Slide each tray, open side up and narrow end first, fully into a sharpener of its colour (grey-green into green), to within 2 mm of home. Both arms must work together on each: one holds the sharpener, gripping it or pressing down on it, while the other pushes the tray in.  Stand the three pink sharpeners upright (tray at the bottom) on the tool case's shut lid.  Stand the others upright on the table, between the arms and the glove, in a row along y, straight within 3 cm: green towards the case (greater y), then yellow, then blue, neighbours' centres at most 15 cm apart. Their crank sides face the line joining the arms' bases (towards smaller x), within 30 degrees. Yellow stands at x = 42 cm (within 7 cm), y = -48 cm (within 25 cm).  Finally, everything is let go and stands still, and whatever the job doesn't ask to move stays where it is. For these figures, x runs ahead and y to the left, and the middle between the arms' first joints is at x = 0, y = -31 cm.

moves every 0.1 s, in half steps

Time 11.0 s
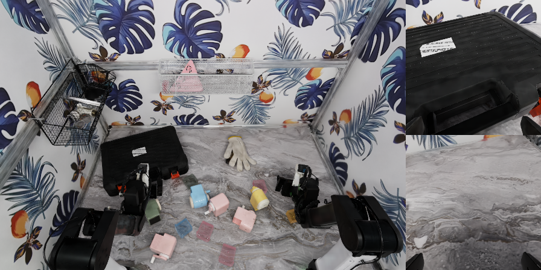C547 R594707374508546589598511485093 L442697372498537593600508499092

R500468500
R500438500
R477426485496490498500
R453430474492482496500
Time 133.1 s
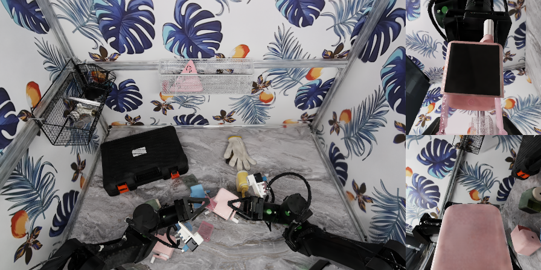C547 R519661323402493517499594534054 L505661324595486529504595532054

L498502504
L498502504
L498502504
L500502504
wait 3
L500500500502498504490
L502500496504498506490
L508498490506500510490
L515498489506502510490
L517498487506504510490
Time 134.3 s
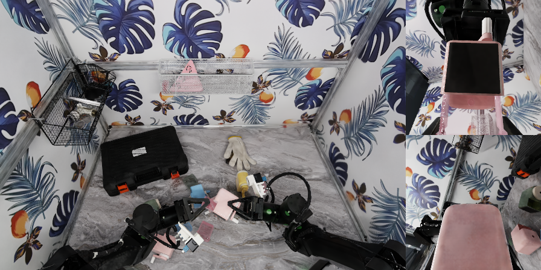C547 R519661323402493517499594533054 L504661324594488531501594533054

L521500485506506510490
L527500483505508512490
L531502479505512512490
L529502477504514510490
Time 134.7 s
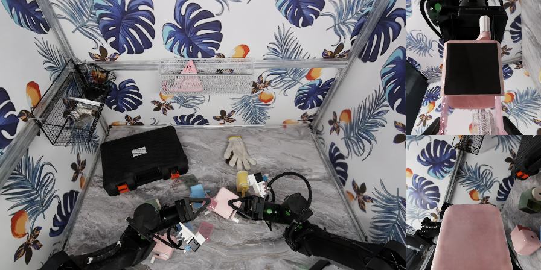C547 R519661323402493518499594534054 L505661325594490534498594535054

R496498498 L527504477504514510490
R496500496 L525504475502516508490
R496500496 L523504475502516508490
R496500494 L523504475502518508490
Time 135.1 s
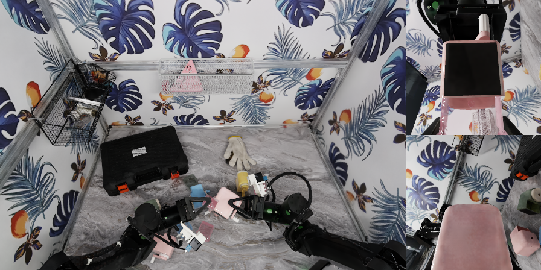C547 R520661324402493518500594534054 L505661325593490535497594535054

R494500494 L523504473502518508490
R494500494 L523504473502518508490
R494500494 L523504473502518506490
R494500494 L523504473502518506490
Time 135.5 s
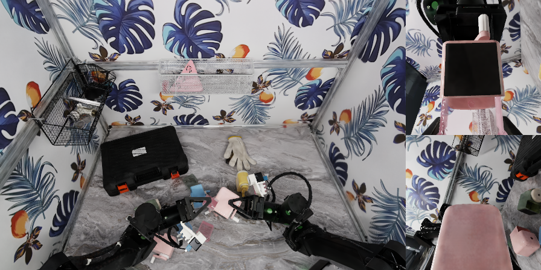C547 R520661324402493518500594534054 L505661325593490535496594535054

R494500494 L523504473502518506490
R494500494 L523504473502518506490
R494500494 L523504473502518506490
R494500494 L523504473502518506490
R494500494 L523504473502518506490
R494498494 L515504485500514506490
R494500494 L510502494500512504490
R494500494 L508500498498512502490
R494500494 L508500500498512502490
R494498492 L506498496498506502490
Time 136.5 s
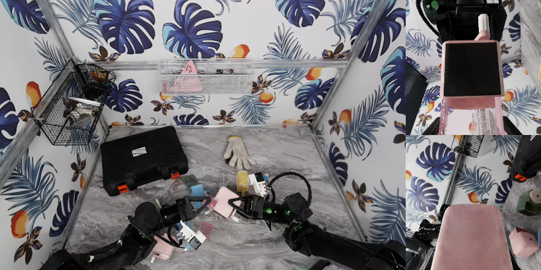C547 R519661324402493520500594534054 L505661326593490534497594535054

R496498490 L506498494498502500490
R496498490 L510500492
R496498492 L514502491496502498490
R496498490 L519502487498504502490
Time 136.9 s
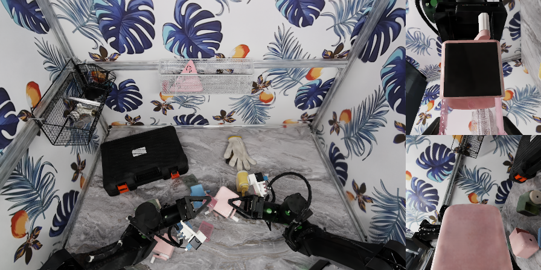C547 R519661324402493520500594534054 L505661326593490536497594535054

R496498490 L523502483500506506490
R496498490502494500490 L527504479500510506490
R497498488502494500490 L529506477500514504490
R497500488502494500490 L527506479500516504490
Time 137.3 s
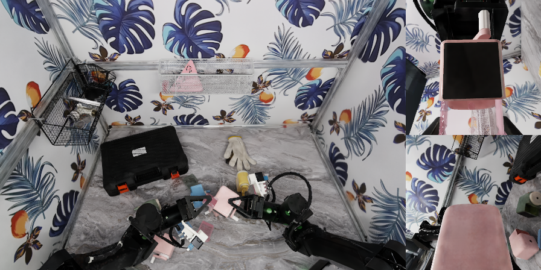C547 R519661325402493521500594534054 L506661326592489538497594535054

R497500488500494500490 L527506477500516504490
R497500486500492500490 L525506477498516506490
R497500486500492500490 L525506475498516506490
R497500486500492500490 L525506475498518506490
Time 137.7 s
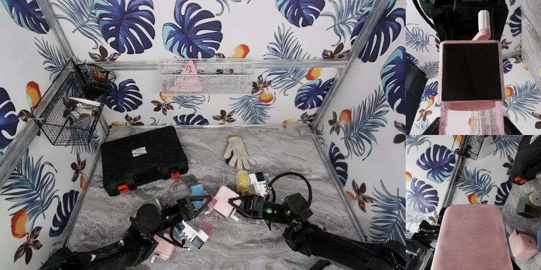C547 R520661325403493521501594535054 L506661327592489539497594535054

R497500486500492500490 L523506475498518506490
R497500486500492500490 L523506475498518506490
R497500486500492500490 L525506475500518506490
R497500486500492500490 L525506473500518506490
R497500486498492500490 L525506473500518506490
R497500486498492500490 L525506475500518506490
R497500486498492500490 L525506475500518506490
R497500486498492500490 L525506475500518506490
R497500486498492500490 L515504485500508502490
R497500486498492500490 L508502494500500500490
R497500486498492500490 L502500502500496496490
R497500486498492500490
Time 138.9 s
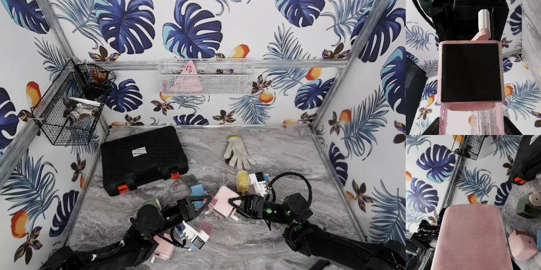C547 R520661325403493521501594535054 L506661327591488540497594535054

R497500486498492500490 L504498502500502500490
R497500486498492500490 L506498502500506502490
R497500486498492500490 L510498500500506504490
R497500486498492500490 L514498497502504506490
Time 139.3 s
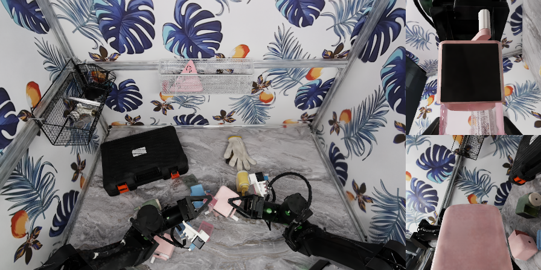C547 R519661325403493521501594535054 L506661327591488540498594535054

R497500486498492502490 L516500493500504502490
R497500486498492502490 L518502491498502498490
R497500486498492502490 L521502487500500500490
R495502484498490500490 L523506483
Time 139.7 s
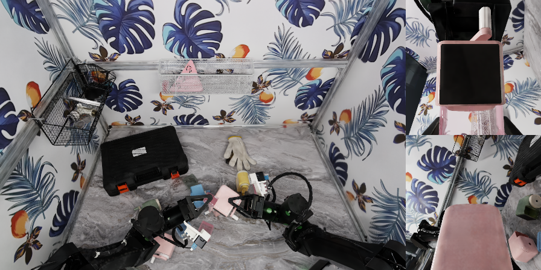C547 R520661325403492522501593536054 L506660327589486543498594535054

R495504484498490500490 L521508481
R495504482496490500490 L519508481500506504490
R495504482496490500490 L519508481500508506490
R495504482496488500490 L521508479500512506490
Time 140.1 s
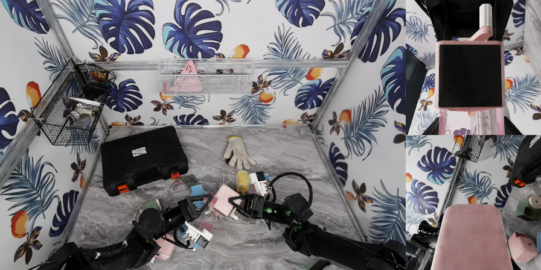C547 R520660325403492523501593536054 L507660328588486546498594534054

R495504482496488500490 L521508477502514506490
R495504482498488500490 L521508477502514506490
R495504482498488500490 L521508477502514506490
R495504482496488500490 L521508477502514506490
R495504482496488500490 L521508477502514506490
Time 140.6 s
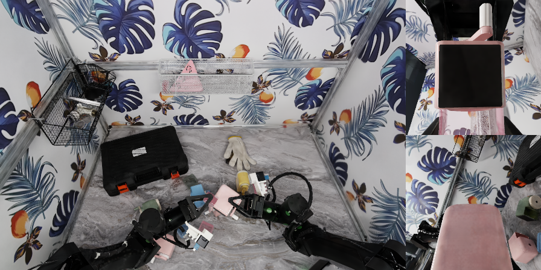C547 R520661325403492523501593536054 L506660328587486546497594534054

R495504482496488500490 L521508477502514506490
R495504480496488500490 L521508477502514506490
R495504480496488500490 L521508477502514506490
R495504482496488500490 L521508477502514506490
R495504482496488500490 L511504486502508504490
R495504482496488500490 L502500496504502502490
R495504480496488500490 L498498500504500502490
R495504480496488500490 L496498500
R495504482496488500490 L494498500504504502490
R495504482496488500490 L494498498504506504490
R497502482498490500490 L498498496504506504490
R497500482498490500490 L504498492504504502490
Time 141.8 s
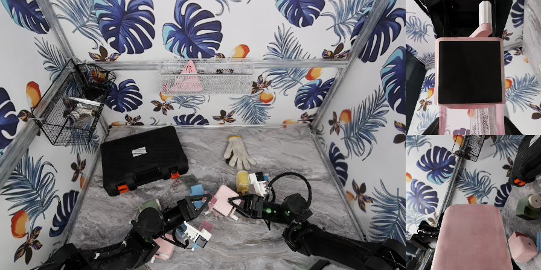C547 R519661325403492522501593535054 L506661328588486546497594534054

R497500482498490500490 L511498488504504502490
R497500482498490500490 L511498488504504502490
R497500482498490500490 L515500487
R497500482498490500490 L519500485504502502490
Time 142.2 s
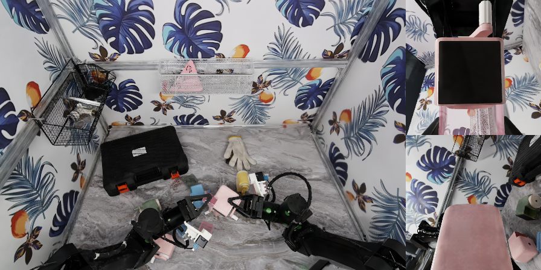C547 R519661325403492522501593535054 L506661328587486547497594534054

R497500482498490500490 L521500485
R497500482498490500490 L523500483504504502490
R497500482498490500490 L523502483504506502490
R497502482498490500490 L523502483506508504490
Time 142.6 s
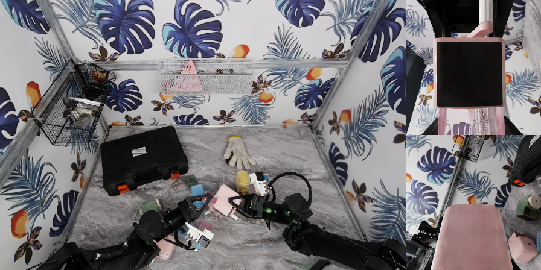C547 R520661326403492523501594535054 L506661328585485551497594534054

R497502480498490500490 L521502481506512504490
R495502480498488500490 L521502481506512506490
R495502480498488500490 L521502479504512506490
R495502480498488500490 L521502479504512506490
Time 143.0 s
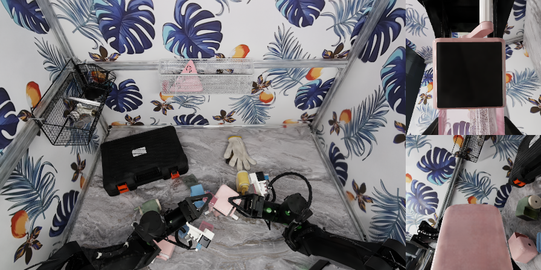C547 R520661326403492523501594535054 L506661328584484551497594534054

R495502480498488500490 L521502479504514506490
R495502480498488500490 L521502479504514506490
R495502480498488500490 L521502479504514506490
R495502480498488500490 L521502479504514506490
R495502480498488500490 L521502479506514506490
R495502480498488500490 L521502479506514506490
R495502480498488500490 L521502479504514506490
R495502480498488500490 L515502481504510506490
R495502480498488500490 L509502480502508504490
R495502480498488500490 L503502480500506504490
